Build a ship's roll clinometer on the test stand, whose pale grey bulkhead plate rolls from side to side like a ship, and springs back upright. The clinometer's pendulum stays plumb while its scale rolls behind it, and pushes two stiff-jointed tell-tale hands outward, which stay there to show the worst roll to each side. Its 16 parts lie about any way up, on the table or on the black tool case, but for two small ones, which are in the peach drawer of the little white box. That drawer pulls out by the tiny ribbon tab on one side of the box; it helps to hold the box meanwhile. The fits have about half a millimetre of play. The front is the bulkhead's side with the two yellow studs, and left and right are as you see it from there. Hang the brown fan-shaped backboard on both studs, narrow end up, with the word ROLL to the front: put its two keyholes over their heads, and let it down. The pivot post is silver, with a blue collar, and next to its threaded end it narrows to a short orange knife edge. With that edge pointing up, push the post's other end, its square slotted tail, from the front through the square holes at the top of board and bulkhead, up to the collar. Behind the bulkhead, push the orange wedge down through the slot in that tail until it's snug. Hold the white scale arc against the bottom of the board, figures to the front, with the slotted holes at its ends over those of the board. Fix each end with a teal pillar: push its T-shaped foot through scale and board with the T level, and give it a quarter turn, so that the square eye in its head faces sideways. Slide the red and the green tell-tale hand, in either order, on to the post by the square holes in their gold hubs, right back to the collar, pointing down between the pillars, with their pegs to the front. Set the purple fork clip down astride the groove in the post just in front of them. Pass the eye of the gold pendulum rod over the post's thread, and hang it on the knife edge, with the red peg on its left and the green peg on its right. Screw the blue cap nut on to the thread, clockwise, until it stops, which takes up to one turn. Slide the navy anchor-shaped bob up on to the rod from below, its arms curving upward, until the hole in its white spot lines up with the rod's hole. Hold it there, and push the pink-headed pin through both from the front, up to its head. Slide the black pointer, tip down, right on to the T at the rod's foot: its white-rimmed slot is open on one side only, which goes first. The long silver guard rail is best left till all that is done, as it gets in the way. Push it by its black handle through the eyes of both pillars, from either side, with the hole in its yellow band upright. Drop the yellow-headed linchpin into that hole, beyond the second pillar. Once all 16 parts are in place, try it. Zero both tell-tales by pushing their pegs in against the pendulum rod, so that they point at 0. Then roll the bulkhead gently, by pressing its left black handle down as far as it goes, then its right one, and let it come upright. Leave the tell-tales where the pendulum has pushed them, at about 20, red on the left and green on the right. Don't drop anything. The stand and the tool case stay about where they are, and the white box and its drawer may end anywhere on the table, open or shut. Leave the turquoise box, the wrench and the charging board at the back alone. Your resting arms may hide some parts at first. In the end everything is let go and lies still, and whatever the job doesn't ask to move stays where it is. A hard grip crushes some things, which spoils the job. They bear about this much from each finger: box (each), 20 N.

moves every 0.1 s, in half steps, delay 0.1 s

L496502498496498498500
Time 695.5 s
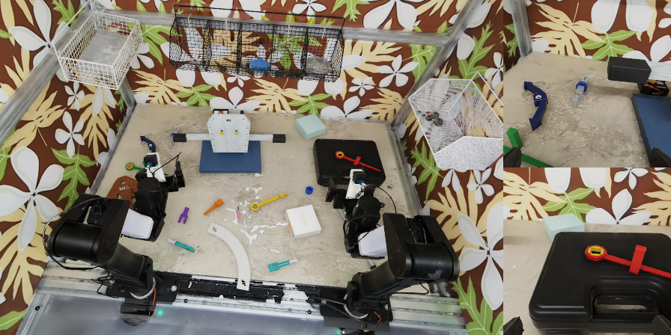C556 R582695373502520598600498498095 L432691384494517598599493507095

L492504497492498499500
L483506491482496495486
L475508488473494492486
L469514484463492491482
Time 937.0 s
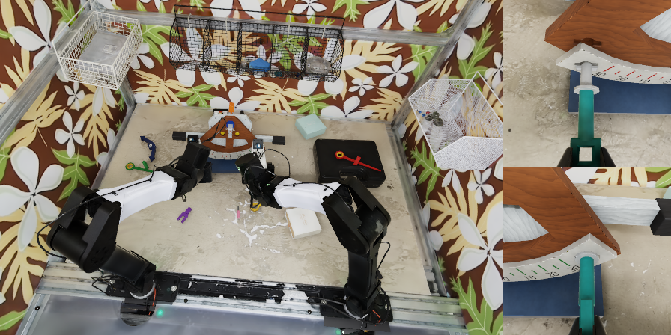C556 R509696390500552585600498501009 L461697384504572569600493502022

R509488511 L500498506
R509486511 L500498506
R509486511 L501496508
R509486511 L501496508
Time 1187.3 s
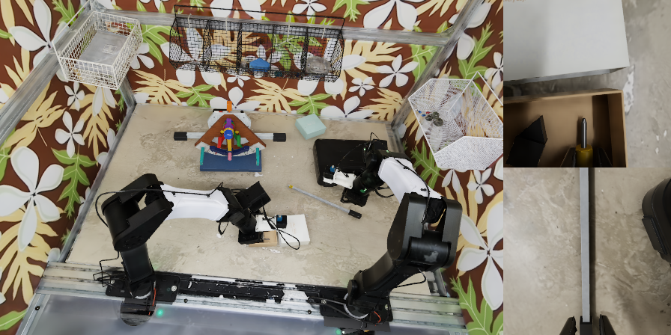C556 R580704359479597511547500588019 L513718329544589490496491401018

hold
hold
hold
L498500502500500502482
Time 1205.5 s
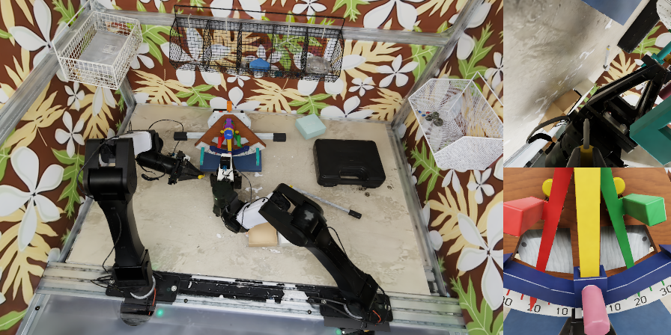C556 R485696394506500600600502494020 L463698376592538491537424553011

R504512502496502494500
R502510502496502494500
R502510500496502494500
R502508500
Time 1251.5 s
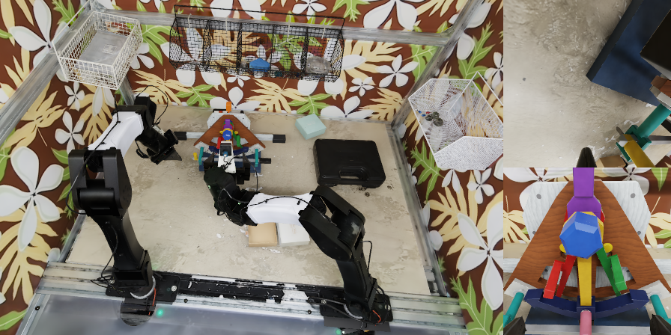C556 R486676384499517599600501501091 L444692390542590514578456544000

L472450528546538542500
L470446530546538542500
L470440530546538542500
L471438532546538542500
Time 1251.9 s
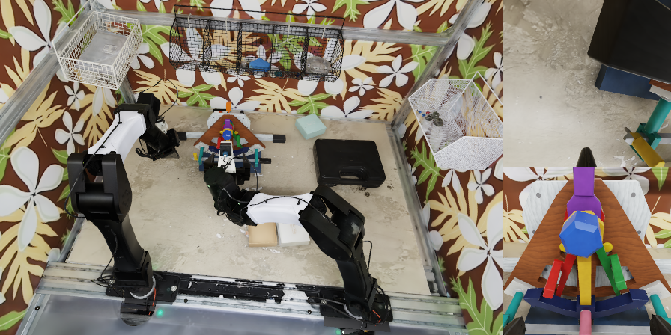C556 R486676384499517598600500501091 L441690391530594519591466524000

L471434532544536545500
L473434532541534541500
L476438530537528535500
L476438530534524529500
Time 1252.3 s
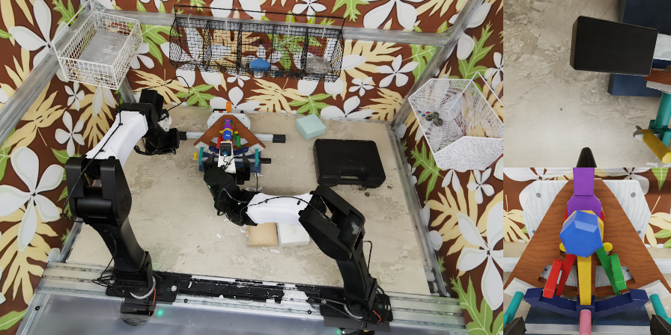C556 R486676384499517598600500501091 L439687393518595526598480505000

L478438528532520527500
L480436528532520527500
L484438527530518524500
L484438525530516522500
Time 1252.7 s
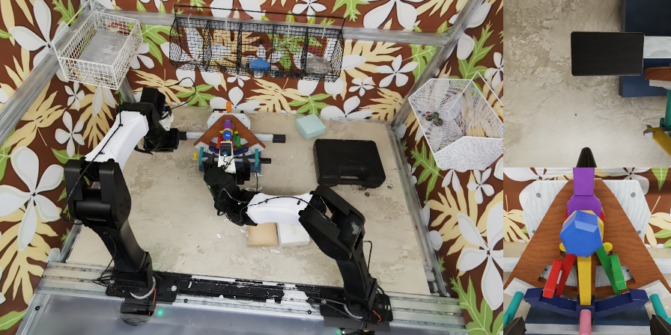C556 R486676384499517598600500501091 L438685394511595530599490494000

L484438525528514520500
L486440525527510516500
L490444523525506510500
L492446523523504508500
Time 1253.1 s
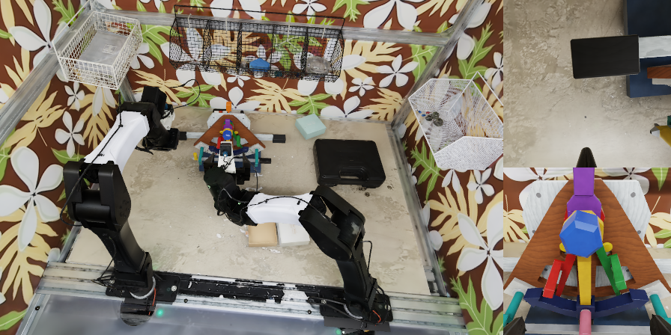C556 R486676384499517598600500501091 L437684394507594532599496489000

L494448521521504506500
L494450521520502504500
L494450521520502504500
L495454518518502505500
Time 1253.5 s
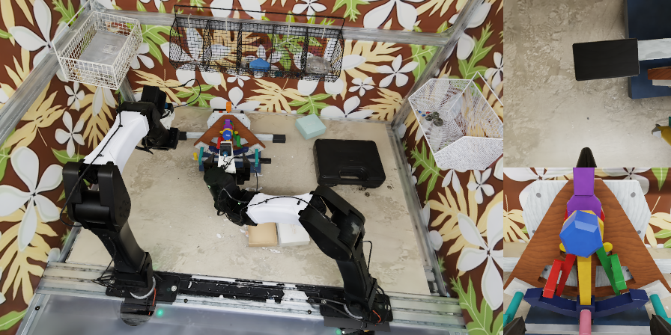C556 R486676384499517598600500501091 L436682395506594535599498488000

L497466514514502503500
L499484510508500501500
hold
L500506500
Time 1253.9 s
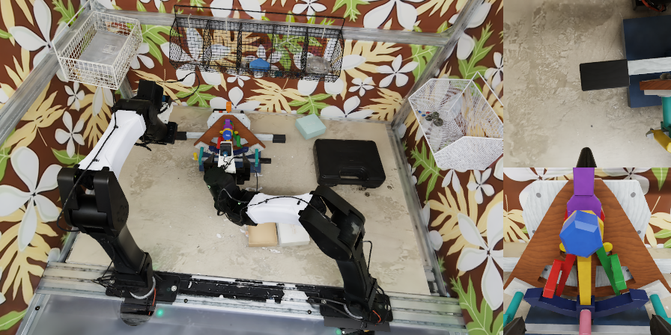C556 R486676384499517598600500501091 L436677397505591542599500488000

L500506498
L500506498
L500506498
L500506498
L500506498
L500506498
L500506498
L500506498
R498502506 L500506498
R497502512 L500506498
R496504528 L500506498
R495506543 L500506498
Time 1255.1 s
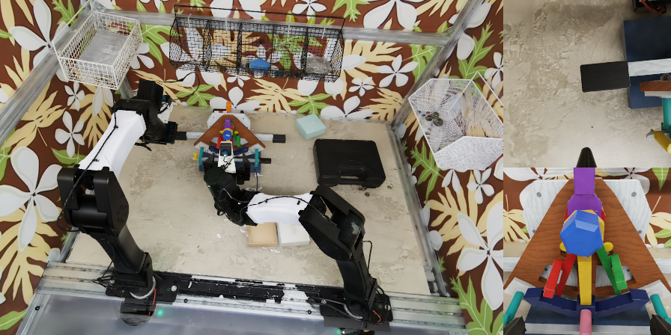C556 R486677385499518598600500501091 L436677397505591542599500488000

R495500539 L500506498
R495496535 L500506498
R490492529
R488492527
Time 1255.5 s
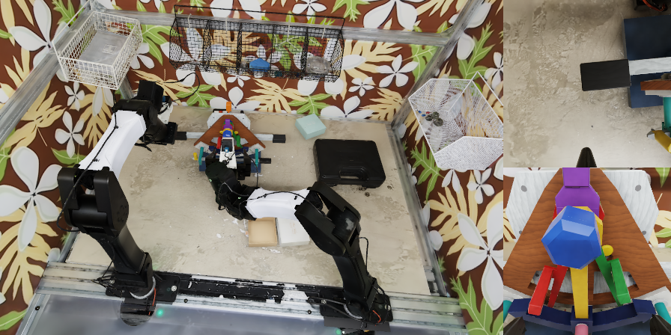C556 R486679390500518598600501500091 L436677397505591541599500488000

R492496527
R494496525
R494496525
R494494523
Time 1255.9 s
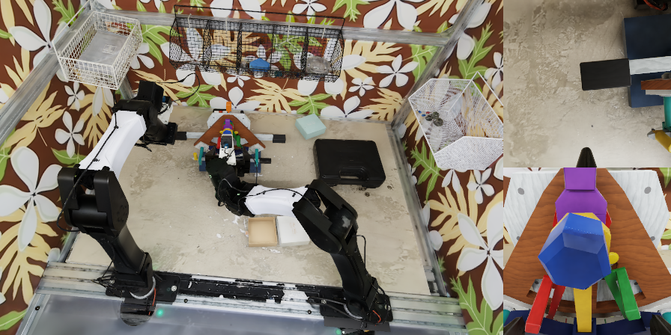C556 R486679394500518598600501500091 L436677397505591541599500488000

R493494519
R495496518
R495494514
R495494512
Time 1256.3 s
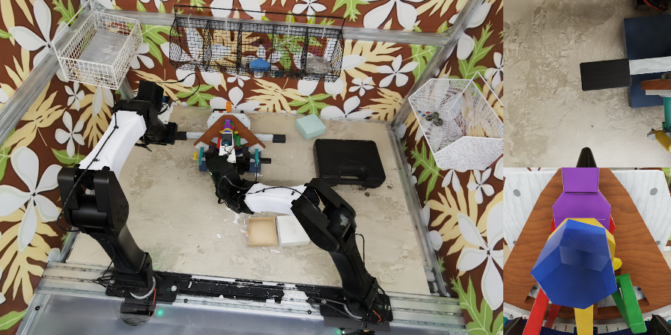C556 R486679395499518598600501501091 L436677397505591541599500488000

R495492508
R495492508
R495494506
R495494506
R496494506
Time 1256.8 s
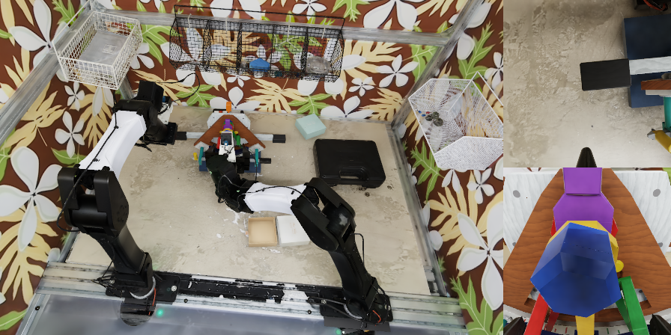C556 R485679396499518598600501501091 L436677397505591541599500488000

R498496504
hold
hold
hold
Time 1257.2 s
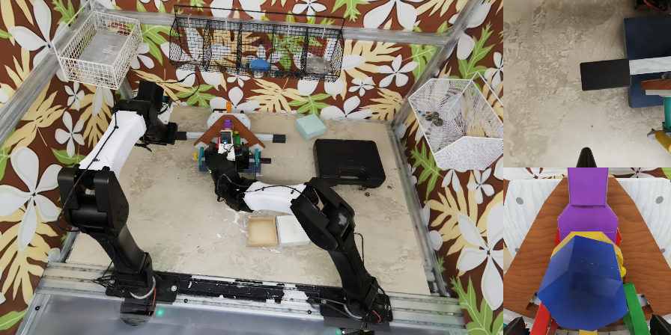C556 R485678396499518598600500501091 L436677397505591541599500488000

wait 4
R500500500502500500495
R500500500502500500495
R500500500502500500494
R500498500502500500494
R502498500502500502495
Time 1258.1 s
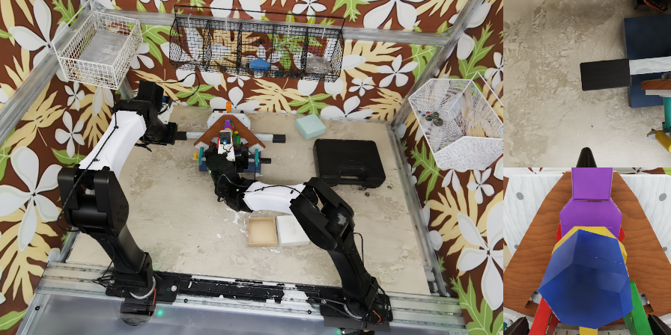C556 R485679396499517598600499501084 L436677397505591541599500488000

hold
hold
hold
R502504498
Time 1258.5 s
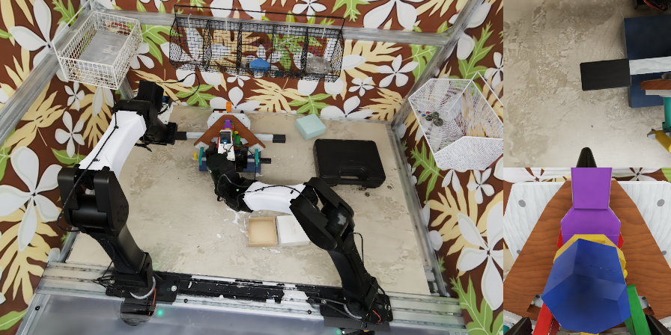C556 R485678396499516599600501501082 L436677397505591541599500488000

R502506498498500498495
R502506498498500498495
R502506498498500498494
R502506498498500498494
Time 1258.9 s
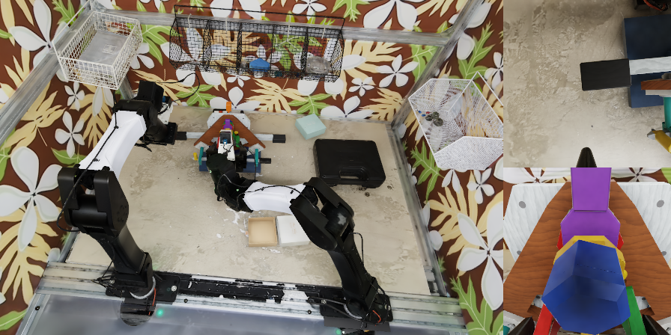C556 R485678396499516599600501501076 L436677397505591541599500488000

R502504498
hold
hold
hold
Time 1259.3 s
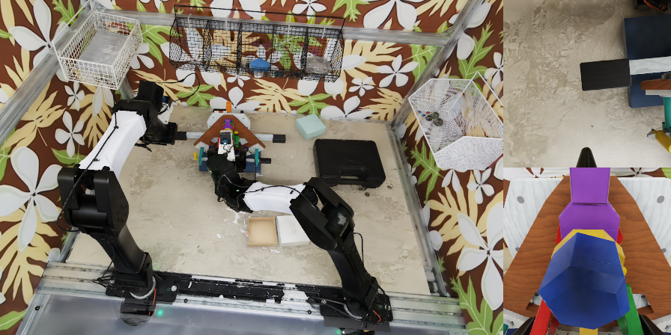C556 R485679396499517599600500501073 L436677397505591541599500488000

hold
R500498500500500500495
R500498500500500500495
R500496500500500502494
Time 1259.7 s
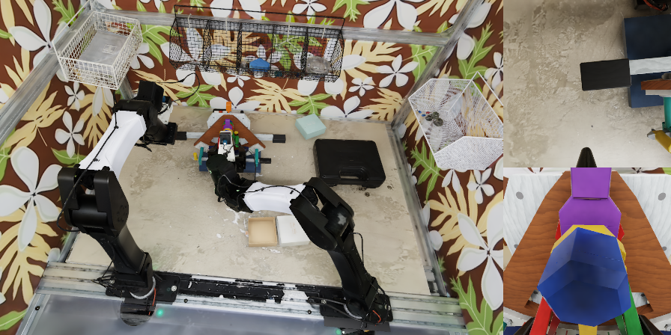C556 R485679396499517598600499501069 L436677397505591541599500488000

R500496500500500502494
R500496500
R500494500
R500494500
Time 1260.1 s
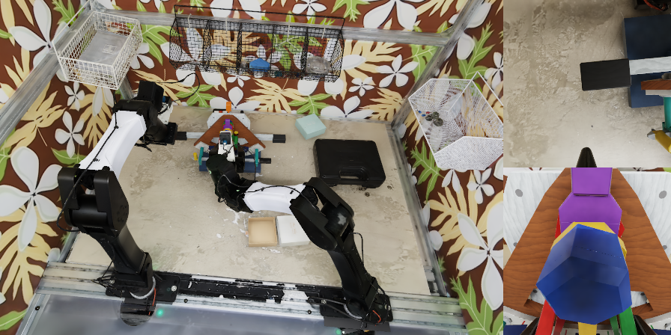C556 R485679396499518598600499501064 L436677397505591541599500488000

R500494500
R500494500
R500494500502500502495
R500494500502500502495
R500496500502500500494
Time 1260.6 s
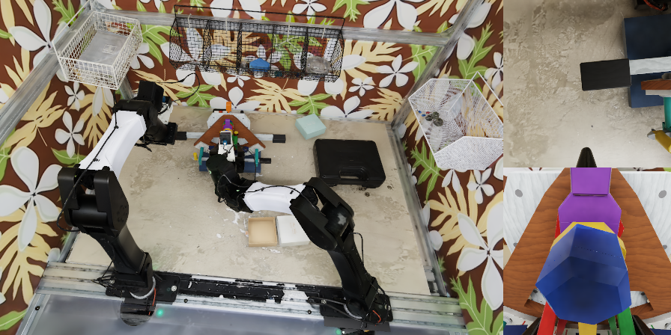C556 R485679396499518598600499501059 L436677397505591541599500488000

R500494502502500500495
R500494500
R500494500
R500496502
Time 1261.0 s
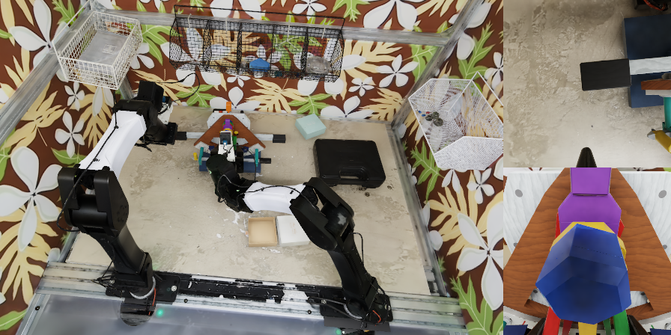C556 R485679396499517598600500501055 L436677397505591541599500488000

hold
R500498500500500500495
R500500500500500500495
R500500500500500498494
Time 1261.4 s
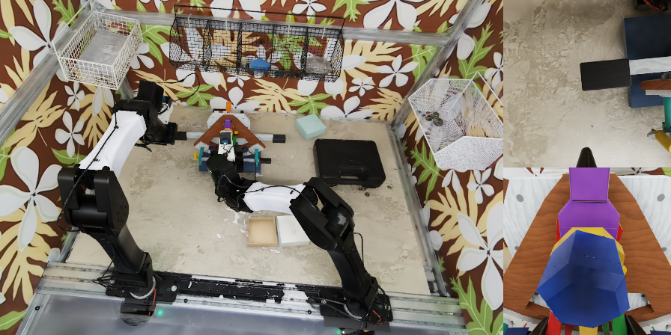C556 R485679396499517599600500501051 L436677397505591541599500488000

R500500500500500498495
hold
hold
hold
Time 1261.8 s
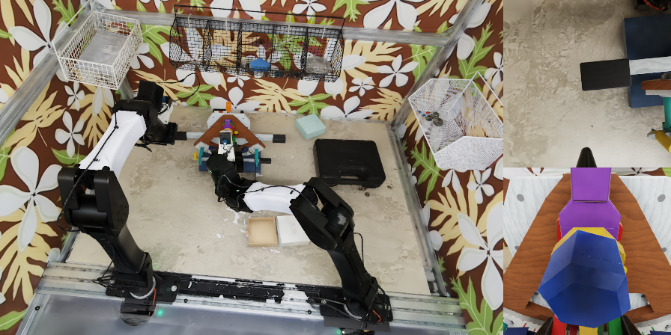C556 R485679396499517599600500501047 L436677397505591541599500488000

hold
R500500500500502500495
R500500500500500500495
R500500500500500500494
hold
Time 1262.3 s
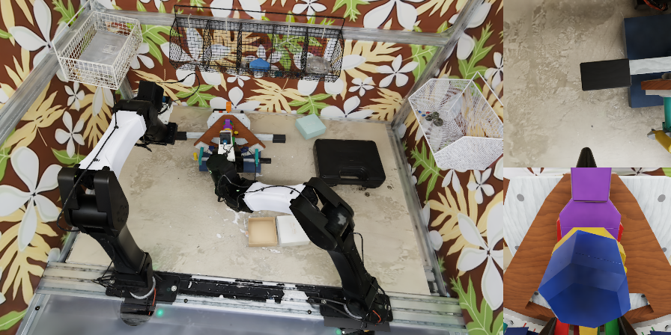C556 R485679396499517599600500501042 L436677397505591541599500488000

hold
hold
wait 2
R500500500500500500495
R500500500500500500495
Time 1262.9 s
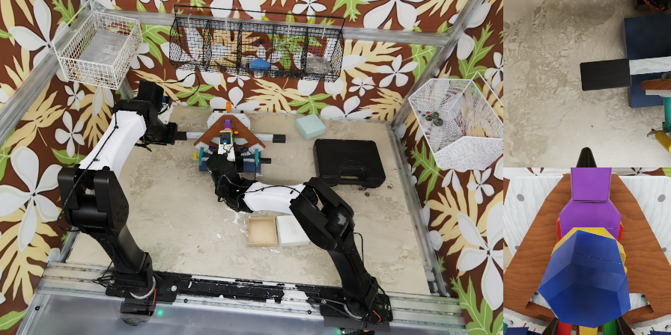C556 R485679396499517599600500501038 L436677397505591541599500488000

R500500500500500500495
hold
hold
hold
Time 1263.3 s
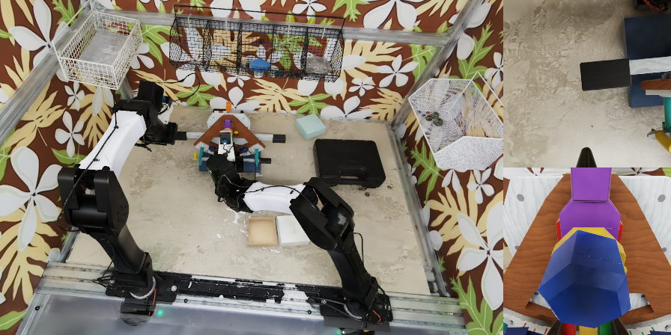C556 R485679396499517599600500501034 L436677397505591541599500488000

hold
hold
R500500500500500500495
R500500500500500500495
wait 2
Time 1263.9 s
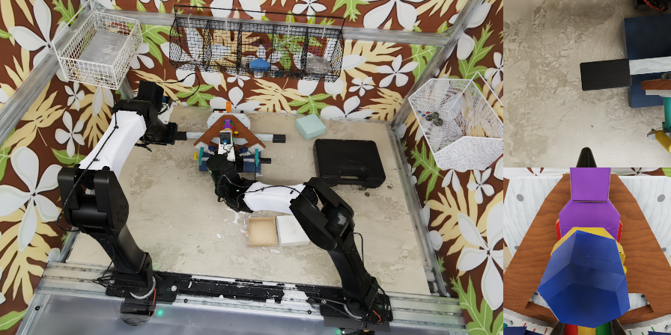C556 R485679396499517599600500501030 L436677397505591541599500488000

hold
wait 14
R500500500500500500516
R500500500500500500516
R500500500500500500509
